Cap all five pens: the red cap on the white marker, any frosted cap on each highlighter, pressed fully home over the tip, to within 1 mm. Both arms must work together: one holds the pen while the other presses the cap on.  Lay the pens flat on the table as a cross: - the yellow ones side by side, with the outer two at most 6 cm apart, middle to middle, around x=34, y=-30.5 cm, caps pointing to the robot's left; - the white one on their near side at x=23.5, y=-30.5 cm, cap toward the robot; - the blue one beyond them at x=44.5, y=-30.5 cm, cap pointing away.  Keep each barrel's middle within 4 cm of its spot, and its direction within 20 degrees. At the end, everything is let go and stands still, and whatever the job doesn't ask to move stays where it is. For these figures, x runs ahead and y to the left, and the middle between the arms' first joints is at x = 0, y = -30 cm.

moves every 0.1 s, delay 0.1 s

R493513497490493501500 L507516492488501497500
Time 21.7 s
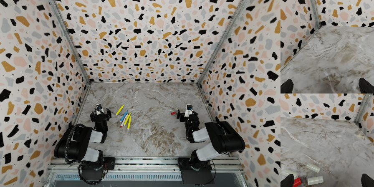C550 R593696375514527595599490489095 L426691369464525590593509535095

R486526494480487501500 L514533484477501494500
R480526495471477501482 L533533478467505489483
R477520498466471501482 L548528476460507486483
R475517499458463498468 L563524473452510484469
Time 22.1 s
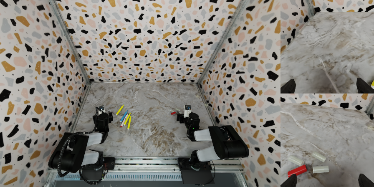C550 R590701375503543590599490502082 L433696367470543585595509529084

R471521494451457494478 L570528466443512484478
R471525489445453487469 L575535458435514487469
R472530484442451482479 L576536452432516490480
R474529482444451475480 L568533452436514494480
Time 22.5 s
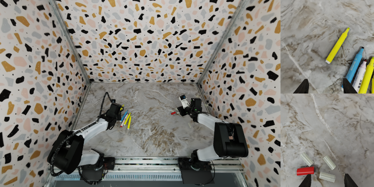C550 R584702385479577560589489545036 L461699365494584554600503506039

R475523482448451471491 L560527454441513497490
R477518482457455470495 L545518464454510499495
R485514480464461470500 L535511473465508500500
R494511479473472475500 L517505477477504501500
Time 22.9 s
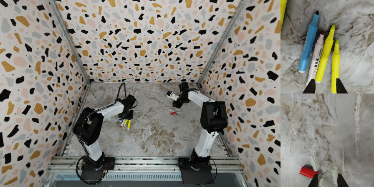C550 R573707391485597518557493582028 L480707361502599512600499491030

R499507482481480481500 L506501480485502502500
R504504480486488488500 L498500482490500502500
R507501482490494492500 L497499486493500502500
R507501485492497495500 L498499490495500502500
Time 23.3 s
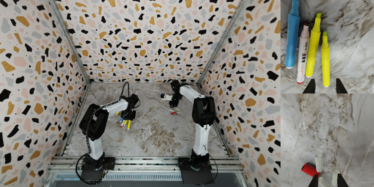C550 R571708389496600506542496591028 L482707358501600504599499490030

R505501487493498497500 L498498492495500502500
R504500489494498497500 L498498493496500502500
R504500490494499498500 L499499496
R503501491495499498500 L499501497
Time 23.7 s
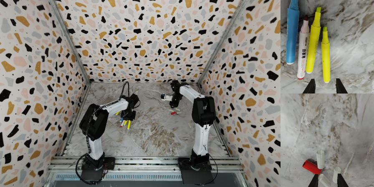C550 R572708388498600504541497591028 L482706356500600501599500489030

R502501493496500499500 L499502498
R501502495
R501501498
hold
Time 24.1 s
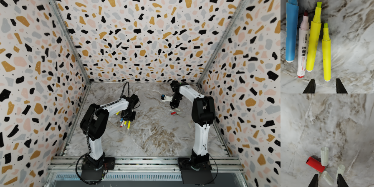C550 R573709386499600500541501591028 L481707356499600499599501489030

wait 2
R499502502 L502502502501500499500
R499505503501499501500 L503505503502500498500
R499510503 L504511502
R500516503 L505516501
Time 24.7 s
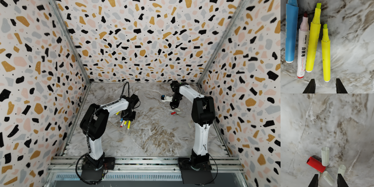C550 R573709386499600499540501592028 L482707357501600501599499490030

R499522502 L502523498
R499527499 L501527497
R500528498 L499527498
R500526498 L499525498
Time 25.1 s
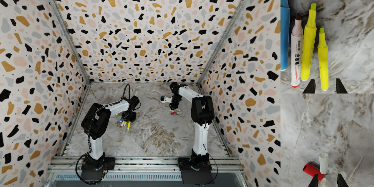C550 R573715386499600499540501592028 L482713356500600500599500490030

R499520499 L499520498
R500516499500499501500 L499516498500500500500
R500511499 L499511498
R500509498 L499508498
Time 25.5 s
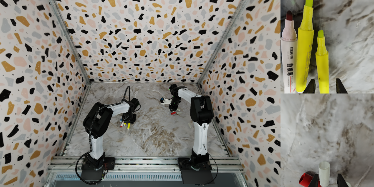C550 R573719386499600500539501592028 L482717356501600500599499490030

R500507497 L499506497
R500506497 L498506496
R500506496 L498506496
R500506496 L498506496
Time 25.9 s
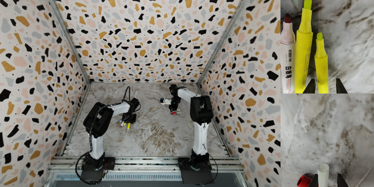C550 R573719386499600500539500592028 L483717356501600501599499490030

R500505497 L498505497
R499503499 L499503498
hold
hold
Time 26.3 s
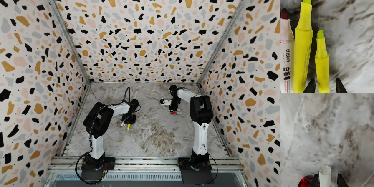C550 R573720386499600499539501592028 L482719356500600500599500490030

hold
hold
hold
hold
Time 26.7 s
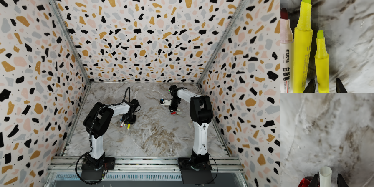C550 R572721386499600499539501592028 L482719356501600500599500490030

R501500499500501500473 L500500500499500500471
R501500499500501500473 L500500500500500500471
R501499500500501500487 L500500500500500500487
R501499500500501500487 L500500500500500500487
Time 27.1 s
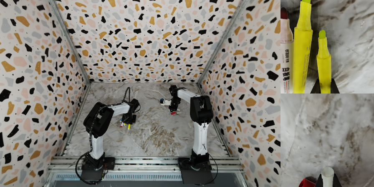C550 R572721386498600499539501592014 L482719355501600500599500490014

R501499500500500500487 L500500500500500500487
R501494500 L499494500
R501488500 L500488500
R501477501 L500477500
R501466501 L500466500
R497457502502499499490 L502458503501501498490
R494452503505497499490 L504453504502503496490
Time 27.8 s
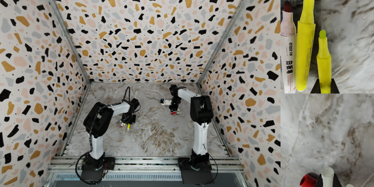C550 R573718385499600497539503592014 L482715355499600498599501490014

R476456502514484497490 L512459503500512488490
R461461502523472495490 L518468501498521481490
R434466500534456496490 L526476497493533472490
R418471502542447498490 L530478497490540465490
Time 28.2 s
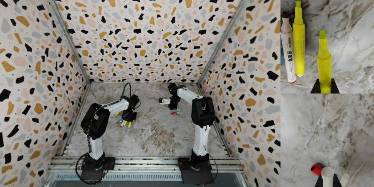C550 R564711381500600508519492598014 L486708354512599493596487477014

R410471505547443504490 L535478499486543462490
R405468508550442511490 L536482497482544462490
R410467509545449515490 L534485496481540467490
R416466508540455518490 L529484494481535471490
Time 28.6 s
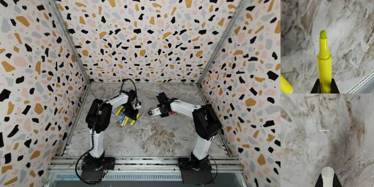C550 R538712373482592534464461585014 L496706358535588469572453449014

R435466510530469516490 L521483494487524479490
R453468508522481513490 L514483495491515485490
R469467511516490510490 L506483493494508490490
R478469510513494508490 L504484495497504493490
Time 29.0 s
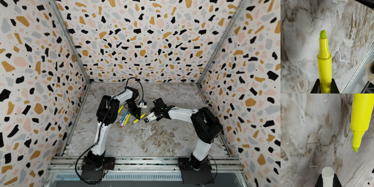C550 R526711373466584541450446568014 L502706359539580454555439442014

R483471509511496507490 L502488496497502495490
R485473508510497506490 L501490497498501496490
R486474507509498506490 L502490497498501496490
R487474507508498506490 L502490498498501496490
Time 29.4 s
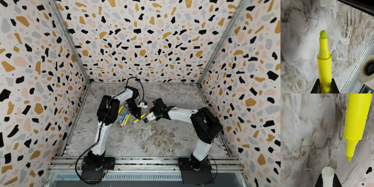C550 R525710373463582543449443564014 L502705358540578452552438442014

R489477507507499505490 L502491499499501496490
R493484506505500503490 L501494500
R496493504503500501490 L500497500
R498497503
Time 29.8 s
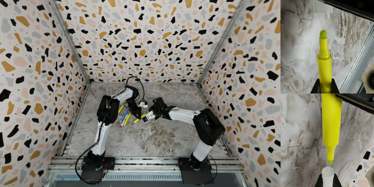C550 R522705375459578547450437560014 L503703358542576450549435442014

R499498503
R500498503
R500498503
R500498503
R500499502
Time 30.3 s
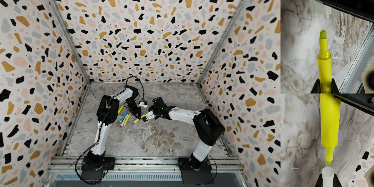C550 R521704375459577548450436559014 L502703358542576450549435442014

hold
hold
hold
R500502498
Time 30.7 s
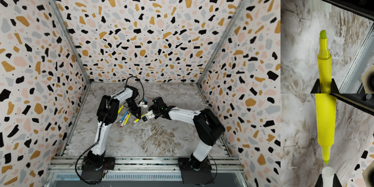C550 R521704376459577549451436559014 L502703358542576450549435442014

R500503496499500499490
R499503495
R498503494
R497503493
R496503492
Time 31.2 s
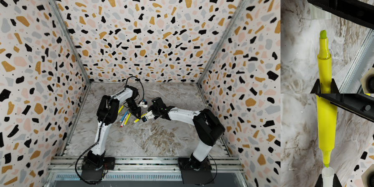C550 R520704374459577549449436558014 L502703358542576450549435442014

R495503492
R494502490
R493502490
R494502491498502500490
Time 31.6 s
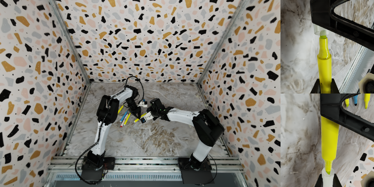C550 R517704372459577549449436558014 L502702358542576451549435442014

R493502490498502501490 L502500501
R491502489498501501490 L503500502501500499490
R489501488498500502490 L504500504502499498490
R486501486499498502490 L505500506503499497490
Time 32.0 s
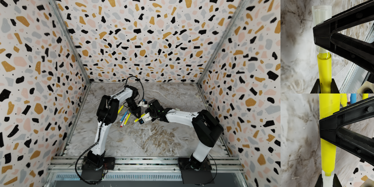C550 R514704370459577549450436558014 L502702359543576451549435442014

R488501487498497502490 L506500507503499497490
R485501485498496503490 L508499508504499496490
R486501485497496503490 L508499508503498496490
R486501485497495503490 L507499507503498496490
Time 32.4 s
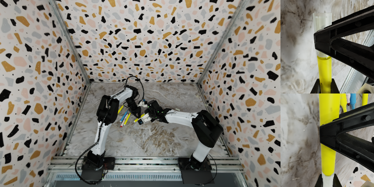C550 R514704370460577550450436559014 L502702359542576451548435441014

R487501486497495503490 L508499507502498497490
R486502486497495503490 L508499507502498497490
R487501486497495503490 L508498507502498497490
R487501486497495504490 L508498507502498497490
R487501487497495504490 L508499507502498497490
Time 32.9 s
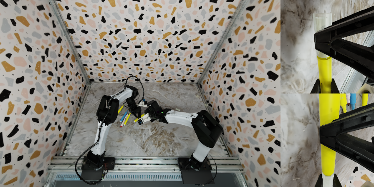C550 R514704370460577550450436559014 L502702358542576451548435441014

R488501487497495503490 L508499507503498497490
R489502488497495503490 L507499507503498497490
R490502489497495503490 L508499507503498496490
R490502489497495503490 L507499507503498496490
R490502489497495503490 L508499507503498496490
R490502489497495503490 L508499507503498496490
R490502489497495503490 L508499507503498496490
R490501489497495503490 L508499507503498496490
R490502489497495503490 L508499507503498496490
R490502489497495503490 L508499507503498496490
R490502489497495503490 L508499507503498496490
R494501493498497502490 L505499504502499498490
R498501497499499501490 L502500502501500499490
R499501498500499500522 L501500501
R500500500500500500522 L500500501500500500490
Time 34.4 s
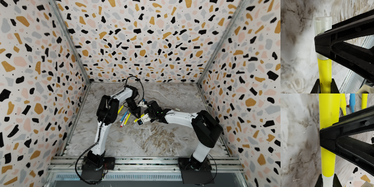C550 R513704369460577550450436558017 L502702358542576451549435442014

R502500501500500500518
R516499512501504498500 L495500494498501502490
R523495515501505498500 L494501492
R529492516501505498500 L493502491
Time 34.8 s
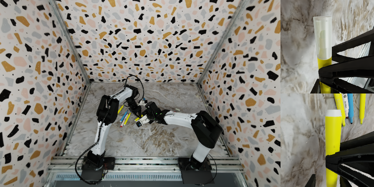C550 R510704366456577547449436557034 L503702361544577454549436440014

R544494514498505494500 L494503494499495503490
R559498513494506490500 L494504496500489505490
R580508514487510483500 L494503500501476508490
R592516514481512478500 L497497507505467510490
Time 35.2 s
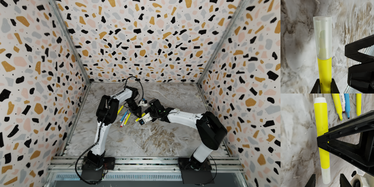C550 R519700368457579544449439560034 L504705361547578459555437446014

R600519515476514475500 L499494513506455514490
R604519514472514474500 L501496518506446518490
R607525510468514474500 L502503519503438523490
R609532503464514474500 L500508519501431526490
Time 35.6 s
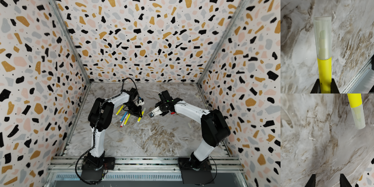C550 R543700377475591532451459577034 L506703363551585484581447475014

R602531498465513476500 L497511520497426528490
R593526495468512479500 L493512519495423529490
R573520492475508483500 L491509519492423529490
R559517490480506486500 L491508521490424528490
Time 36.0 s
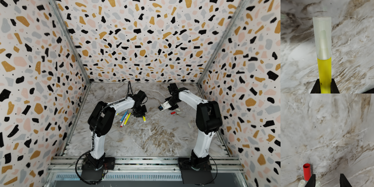C550 R564706383489599512458485589035 L512703366533594507587467536014

R544513485485504488500 L489513517486429526490
R536511484488503489500 L483517508482433525490
R533511484489503490500 L481517504482442522490
R533510486490503490500 L481515502484450519490
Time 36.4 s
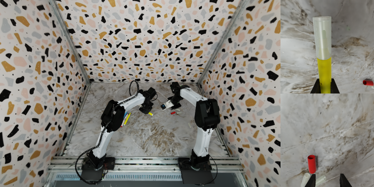C550 R567706383491599507458490590035 L519704374517598508550484585014

R532510488491503490500 L480517499488464516490
R532510488491503490500 L480520498491475514490
R528510489492503491500 L477524494493486513490
R520506491494501493500 L477525494496492513490
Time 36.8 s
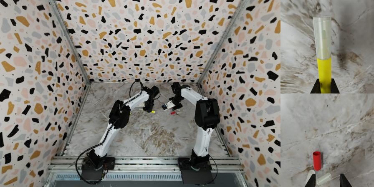C550 R573708381496600502460496592035 L521708377512599504523494597014

R510502494497500496500 L477525492497497512490
R503500497 L477528492497499512490
L477529493497500512490
L478527494498500511490
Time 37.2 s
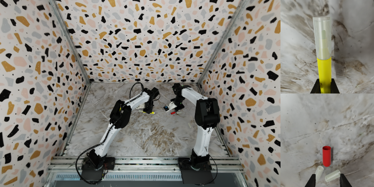C550 R575709380500600499460501592035 L521712376511599502520496598014

L478524493498500511490
L477522492497501512490
L478517493498501512490
L478515494498501511490
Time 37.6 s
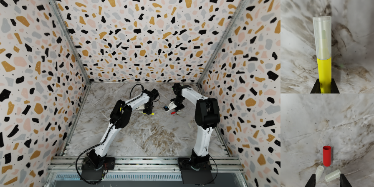C550 R575709380500600499460501592035 L521714376511599502519496598014

L478515494498501511490
L477515493498501512490
L477515492497501512490
L479513492497501511490
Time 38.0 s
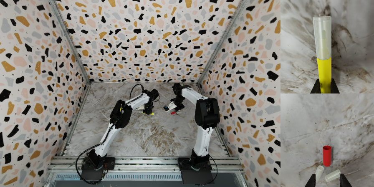C550 R575709380500600499460501592035 L520716376509600503519496598014

L484509495498501508490
L489504496499501506490
L494501498499501503490
L497500499
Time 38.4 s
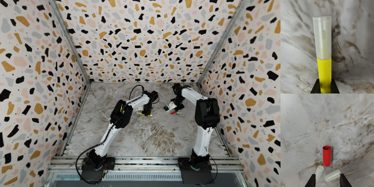C550 R575709380500600499460501592035 L516718375501600501520499598014

hold
hold
hold
L501499501
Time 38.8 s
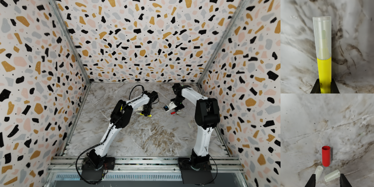C550 R575709380499600499460500592035 L515718374501600500520499598014

L501499501
L501499501
L501499501
L501499501
L501499501
L501499501
L501499501501500499514
L502499501501500499512
L502499501501500499511
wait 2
